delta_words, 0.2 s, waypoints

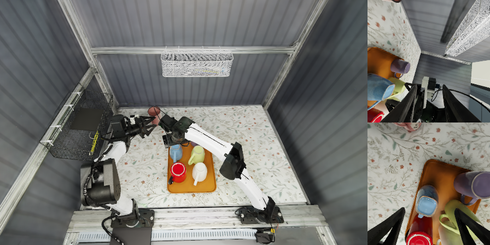R -47 753 474, -11 93 34, 96 0 30, 91. L -167 658 536, 78 17 60, 1 -97 25, 45. Camera 901, -1 78 63, 100 1 0

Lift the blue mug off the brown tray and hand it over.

R down 30 near 10 tipaway 0 L right 10 up 10 near 15 tipnear 4 cw 6 tipleft 1 open 5
